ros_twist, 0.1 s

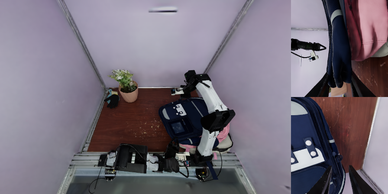R 428 -229 230, 25 16 -95, 97 1 26, 38. L 115 -147 116, 87 -49 -9, -8 4 -100, 37. Camera -51 61 790, 64 1 -77, 0 -100 -1

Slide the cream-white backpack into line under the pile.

right_twist: {linear: {x: -0.177, y: -0.224, z: 0.038}, angular: {x: -0.05, y: 0.20, z: -0.99}}
right_gripper: {position: 0.037}
left_twist: {linear: {x: 0.000, y: 0.005, z: -0.021}, angular: {x: 0.10, y: 0.00, z: -0.03}}
left_gripper: {position: 0.000}
